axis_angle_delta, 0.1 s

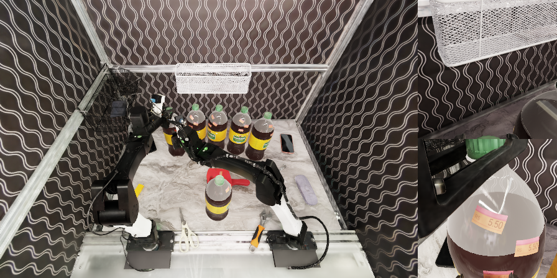R 420 207 261, 81 52 -28, 51 -85 -9, 33. L 489 236 336, 88 -46 -14, -46 -89 0, 31. Camera -124 57 884, 62 -1 -78, -1 -100 0

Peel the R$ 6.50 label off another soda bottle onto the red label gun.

right position: 1.1 0.1 -1.2; rotation: -0.78 0.62 -0.05 2.0; gripper: 3.3
left rotation: 0.88 -0.46 -0.13 0.1; gripper: 2.6
